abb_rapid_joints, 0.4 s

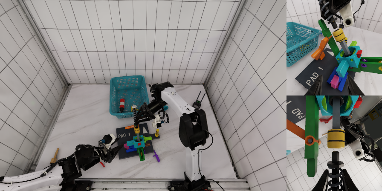R joints 22 116 103 -88 -64 112, 277 -28 222, -42 80 -43, -84 -17 51, 23. L joints -57 46 8 23 -7 -2, 181 63 148, 62 -74 -27, -76 -65 0, 38. Camera -123 -60 886, 65 0 -76, 0 -100 0
T_ROB_R: MoveAbsJ [22.2,115.7,103.3,-87.6,-64.0,112.4], vmax, fine, tool0;
T_ROB_R: g_MoveTo 22.8;
T_ROB_L: MoveAbsJ [-57.1,45.7,8.1,22.9,-7.4,-1.7], vmax, fine, tool0;
T_ROB_L: g_MoveTo 38.0;

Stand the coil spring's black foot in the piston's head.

T_ROB_R: MoveAbsJ [22.3,115.5,102.2,-86.8,-64.0,112.4], vmax, fine, tool0;
T_ROB_R: g_MoveTo 10.2;
T_ROB_L: g_MoveTo 37.5;
